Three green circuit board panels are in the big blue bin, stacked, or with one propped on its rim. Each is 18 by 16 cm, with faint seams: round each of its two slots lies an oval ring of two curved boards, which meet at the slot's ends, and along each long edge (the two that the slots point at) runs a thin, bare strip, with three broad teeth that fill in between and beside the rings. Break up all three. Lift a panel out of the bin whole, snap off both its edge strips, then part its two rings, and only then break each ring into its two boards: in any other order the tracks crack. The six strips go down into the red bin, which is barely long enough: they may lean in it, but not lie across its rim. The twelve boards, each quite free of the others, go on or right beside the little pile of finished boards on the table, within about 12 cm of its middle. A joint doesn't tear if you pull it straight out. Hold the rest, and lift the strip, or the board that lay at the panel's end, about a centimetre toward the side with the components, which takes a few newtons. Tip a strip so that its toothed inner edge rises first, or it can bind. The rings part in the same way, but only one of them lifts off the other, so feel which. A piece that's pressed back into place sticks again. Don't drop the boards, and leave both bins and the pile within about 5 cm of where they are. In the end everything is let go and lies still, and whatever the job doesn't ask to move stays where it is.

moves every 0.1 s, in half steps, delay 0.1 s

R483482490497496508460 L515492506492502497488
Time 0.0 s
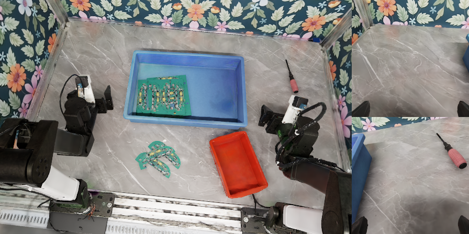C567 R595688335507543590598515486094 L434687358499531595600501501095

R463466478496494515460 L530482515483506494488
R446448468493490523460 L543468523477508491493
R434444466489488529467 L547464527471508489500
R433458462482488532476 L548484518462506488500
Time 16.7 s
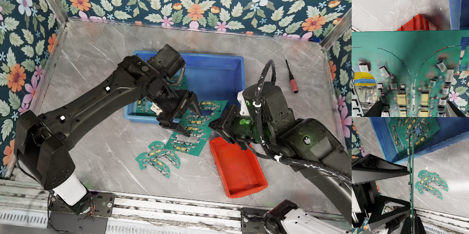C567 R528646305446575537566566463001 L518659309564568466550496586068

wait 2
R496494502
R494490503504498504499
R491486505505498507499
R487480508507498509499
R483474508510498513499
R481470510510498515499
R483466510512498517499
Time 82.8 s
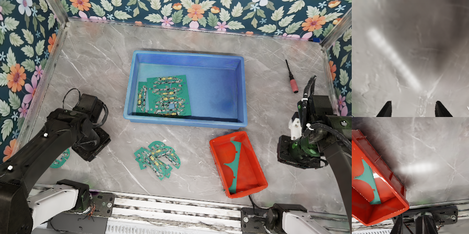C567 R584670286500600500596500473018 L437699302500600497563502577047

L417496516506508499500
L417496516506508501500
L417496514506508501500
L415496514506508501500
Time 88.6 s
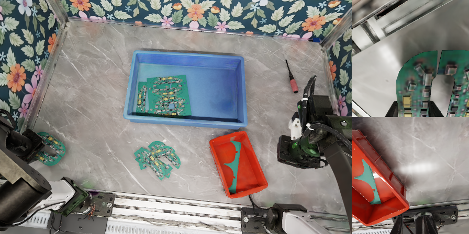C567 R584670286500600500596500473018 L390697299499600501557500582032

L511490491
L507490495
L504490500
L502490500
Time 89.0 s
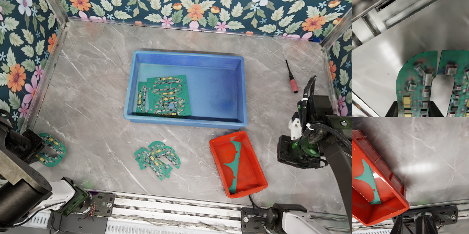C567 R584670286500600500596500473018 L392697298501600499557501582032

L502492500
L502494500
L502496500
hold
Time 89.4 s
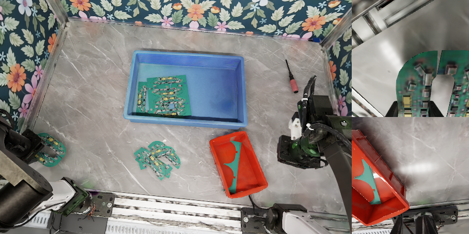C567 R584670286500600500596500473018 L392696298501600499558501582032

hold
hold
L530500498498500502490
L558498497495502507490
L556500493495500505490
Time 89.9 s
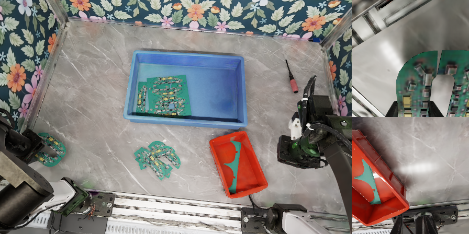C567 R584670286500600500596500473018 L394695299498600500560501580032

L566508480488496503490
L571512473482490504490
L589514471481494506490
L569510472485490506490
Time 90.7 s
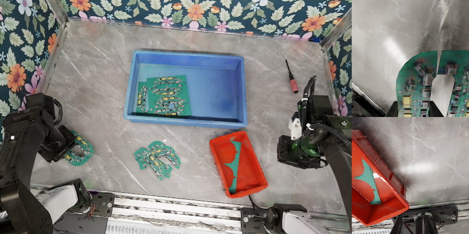C567 R584670286500600500596500473018 L419694299491599493567511574032

L556508465483482512490
L560508465482482514490
L576508465480486516490
L553506472482484514490
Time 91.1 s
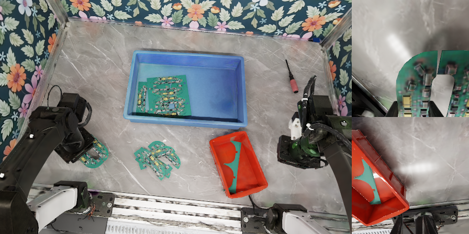C567 R584670286500600500596500473018 L431694296487598487568519571032

L554502478486482514490
L560498479488482514490
L578500477484488514490
L558502477485484512490
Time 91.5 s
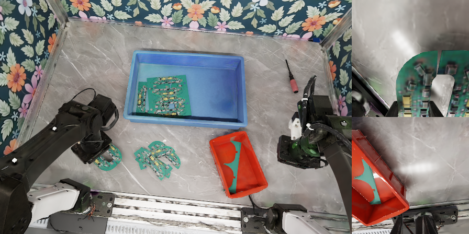C567 R584670286500600500596500473018 L443694295481597483567525570032

L555502475484482514490
L561500473484484516490
L577498471482490516490
L555500473484488514490
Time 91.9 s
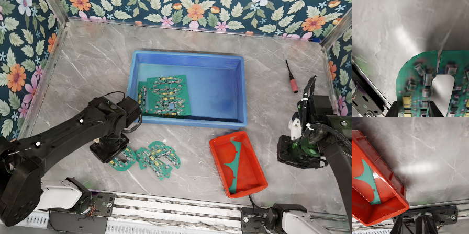C567 R584670286500600500596500473018 L455694294477595479566531569032

L551500472482488516490
L553498468480488518490
L569498468478492521490
L549500468482492518490
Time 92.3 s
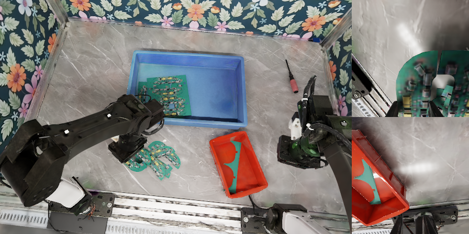C567 R584670286500600500596500473018 L468693293474593475565536567032

L545500469482490518490
L546498466480492522490
L563498468479494523490
L545500469480494522490
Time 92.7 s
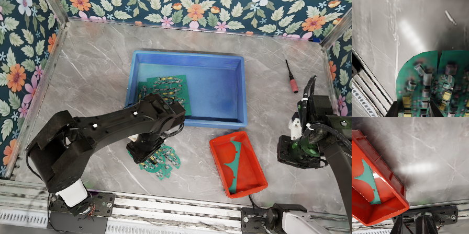C567 R584670286500600500596500473018 L480693293471592472564540565032

L536504466479492523490
L534508466479492527490
L523522469481494524490
L504534469484494522490
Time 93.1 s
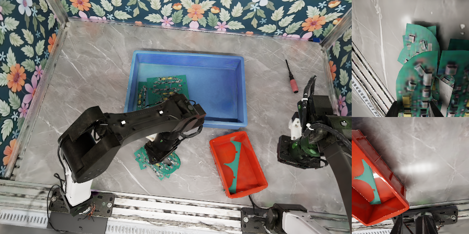C567 R584670286500600500596500473018 L491695292468589468563545563032

L479538472486492520490
L477544479490492517490
L478548480492494515490
L480548482491494513490
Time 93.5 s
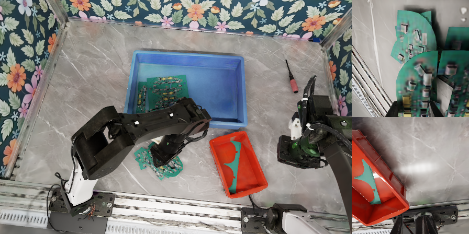C567 R584670286500600500596500473018 L491698290465587466561549562032

L482540486493494513490
L482530486493494513490
L480512484493494513490
L478496482491494513490
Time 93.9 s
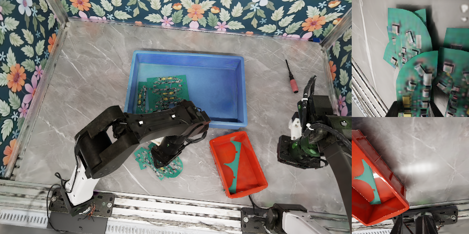C567 R584670286500600500596500473018 L491701290466588466562548562032

L476486483492494515490
L476476483492494515490
L478466482491494513490
L478460484493494513490
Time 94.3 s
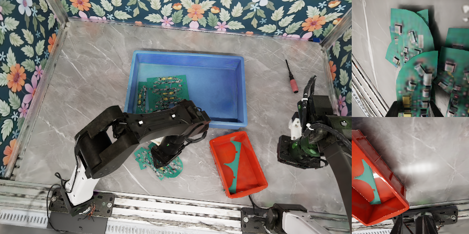C567 R584670286500600500596500473018 L491700290465587465561549562032

L478466484493494513490
L480472482493496511490
L478482482493496511490
L478486484493494511490
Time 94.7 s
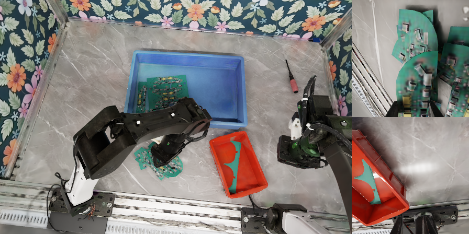C567 R584670286500600500596500473018 L491697290464587465561550562032

L480488484493494511490
L480488484493496511490
L482490486495496509490
L487492489497496506490
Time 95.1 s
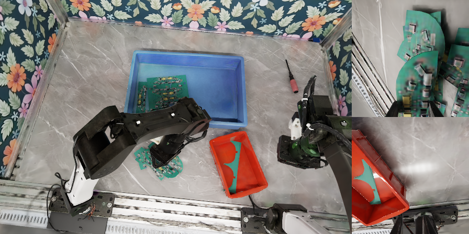C567 R584670286500600500596500473018 L489696289462585463559553562032

L491496493
L493500495
L496504496
L498504498
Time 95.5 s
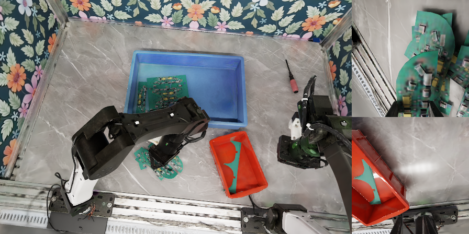C567 R584670286500600500596500473018 L488695288462584462557554562032

hold
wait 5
L502504504505508491490
L505504507510516485490
L512504513517524474490
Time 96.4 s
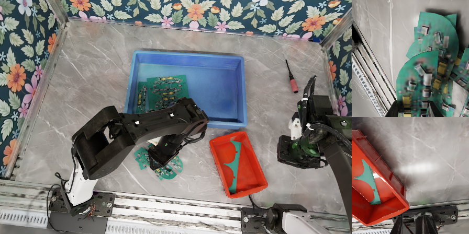C567 R584670286500600500596500473018 L487696287461584462557554561032

L521500522522532463490
L525502527525536459490
L528504531527538459490
L530508533529538458490
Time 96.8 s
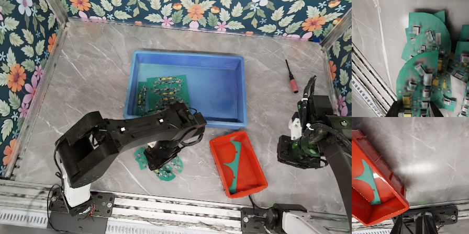C567 R584670286500600500596500473018 L488695288471592473572539557032

L534508534531540456490
L536506536531540456490
L539504538531540456490
L541502537531538458490
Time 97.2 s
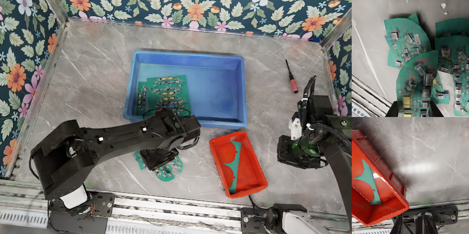C567 R584670286500600500596500473018 L489696289485598486586520547032

L541502537530536460490
L540500534522574467490
L538498530517612474490
L533496526514644480490
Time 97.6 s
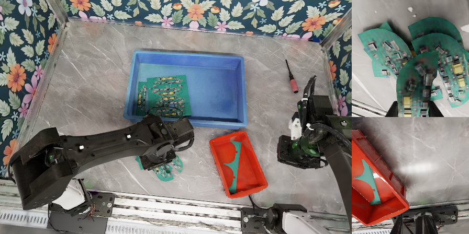C567 R584670286500600500596500473018 L491696291496600494597505523032

L527496523512662484490
L523496521512670486490
L523494521513674488490
L522494520513628488490
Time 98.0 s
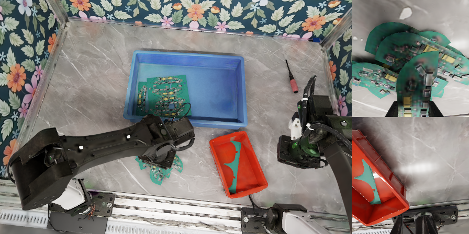C567 R584670286500600500596500473018 L491696290497600495587500450032

L522494520513582488490
L522510520511544489490
L524526519511526489490
L524536519511516489490
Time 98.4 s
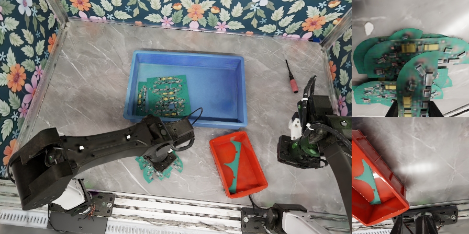C567 R584670286500600500596500473018 L490698290497600495567499426032

L527542521511510489490
L529540523511508491490
L531536523511506491490
L531524523511506491490
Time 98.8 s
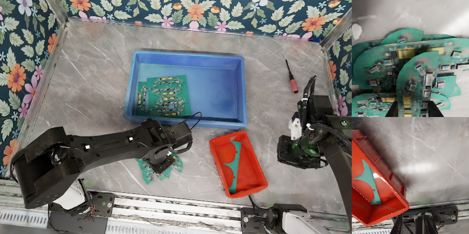C567 R584670286500600500596500473018 L490703290497600495566499425032

L529514521511506491490
L526508519511506491514
L524508517509506493510
L522508518509506493507
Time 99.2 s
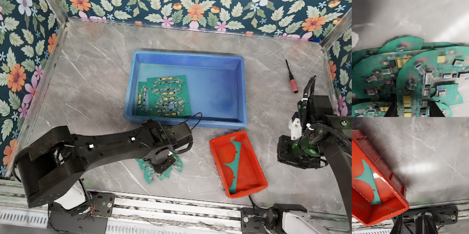C567 R584670286500600500596500473018 L491704290498600496566498425043

L524508517509506493500
L522506516507506493500
L518504514505504493500
R481482512503502508500 L518486514505504493500
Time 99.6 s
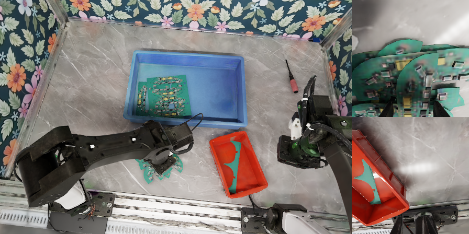C567 R584670286500600500596500473018 L491704291498600497564499423043

R463462525508502515500 L518466514505502493500
R434432542513506527500 L519428524505508493540
R412412553514506537500 L518392532505512491540
R400404554513508543500 L509366539503520494523
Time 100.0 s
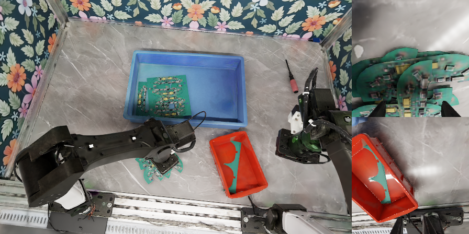C567 R578661293492599508596510473018 L495699293501600500561499420081

R395404553512510547500 L493354543502524498500
R404418542507510543500 L483384546498524502500
R413428534505510540500 L477418547496524504500
R423436531504508536500 L473450547495522507500
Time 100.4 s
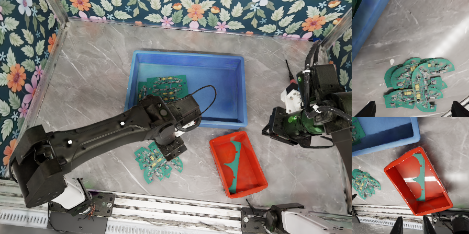C567 R564647301473595517591531472018 L498680304507600504552500415082

R442454521501506528500 L477472531493518507500
R443452525503506528500 L489484542493518505500
R439448529505504528500 L494488555494520503500
R432436536510504531500 L501488574496520500500
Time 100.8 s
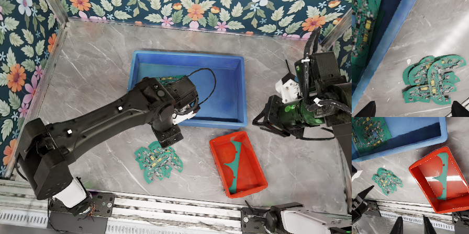C567 R556640305462591519585542469018 L496678312504600503545501411082

R443448531509504525500 L499488557496516498500
R444448535509504527500 L500488554496516498500
R438442540509504529500 L501486556496518496500
R429434549512504533500 L505486574496520496500
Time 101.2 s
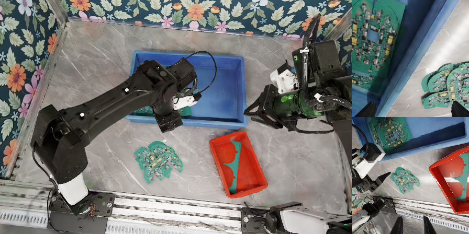C567 R549633309453585523580552469018 L497678324504600503538502407082

R442444541511502527500 L500490554496516496500
R448450534511502525500 L502490552494518497500
R452452534511502523500 L502490554494518497500
R448450534513502523500 L508490572493520495500
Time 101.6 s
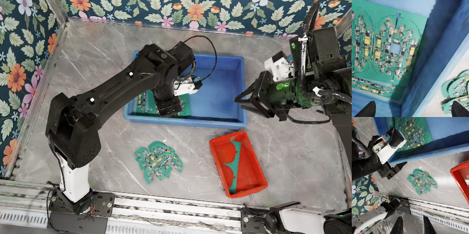C567 R542626313446579527573561469018 L498678336505600504530502405082

R457458531510500519500 L500494548493514495500
R471470524508500513500 L497514539492516497500
R482480518507500509500 L498528532490520497500
R486486514507498507500 L507532541491520495500
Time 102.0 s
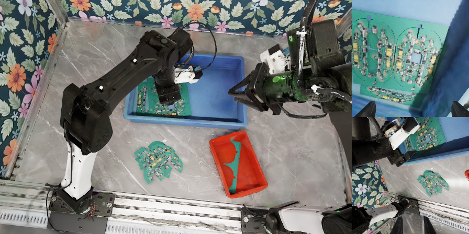C567 R539623316442576529570565469018 L499680346505600504522503402082

R485486512507498507500 L504548536493518493500
R485488510507496507500 L501550526495516493500
R487490510505498505500 L506544519497514490500
R491492505 L508544515495512493500
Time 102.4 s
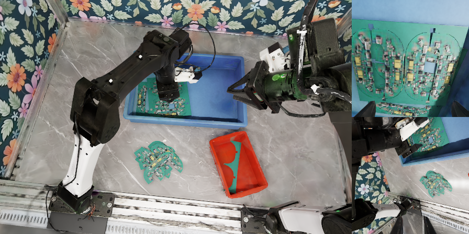C567 R537622317440574531568567471018 L498689352505600502514502401082

R495496505 L507540511495508493500
R498498502 L505536505493504493500
L504528502493502493500
L504522502495502493500
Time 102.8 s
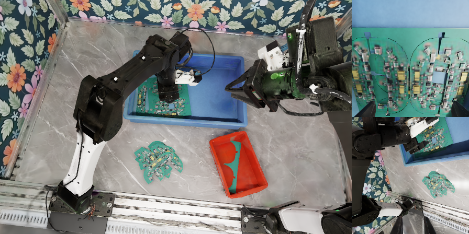C567 R536622317439573531568568472018 L499694354506600502509502400082

L502522500493500495500
L502522498493500495500
L502522498493500495500
L500522496493500495500
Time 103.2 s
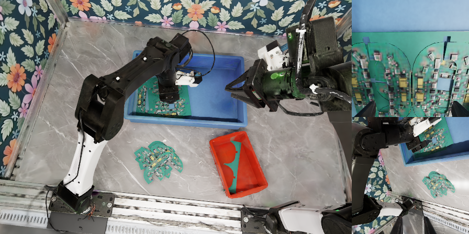C567 R536621317439573531568568472018 L500697355506600503508502400082

L500516496493498495500
L500510496491498495500
L499506494491498495500
L499504494491498495500
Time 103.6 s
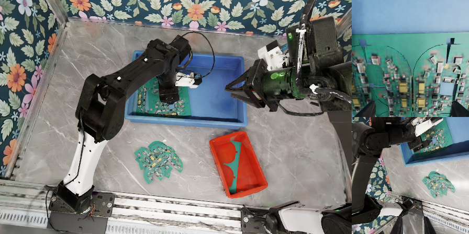C567 R536621317439573531568568472018 L500699355506600503507502400082

L499500494493496495500
L499498494493496495500
L499500494493496495500
L499500494496498496500
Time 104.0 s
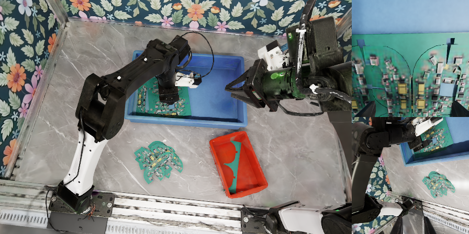C567 R536621317439573531568568472018 L500699355508600501508501400082

L499500494
L499500494
L500500496
L498500496
